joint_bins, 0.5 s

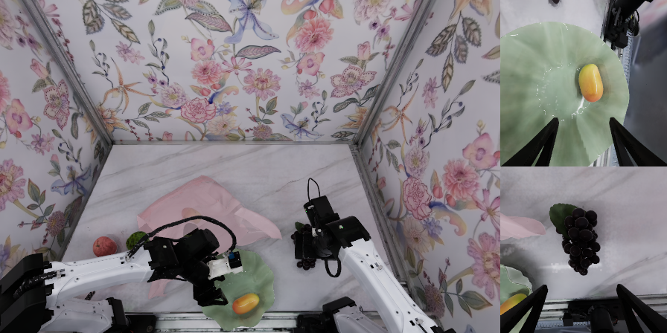R joints 18 58 49 -68 6 20, 182 -260 129, 24 -2 -97, -5 -100 1, 93. L joints -61 77 44 -31 25 7, 86 11 88, -16 -55 -82, -93 -20 32, 70. Camera -127 -62 884, 64 -1 -77, 0 -100 1

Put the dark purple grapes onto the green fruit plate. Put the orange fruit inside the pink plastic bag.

128 128 128 128 128 128 255 129 129 128 128 130 129 191
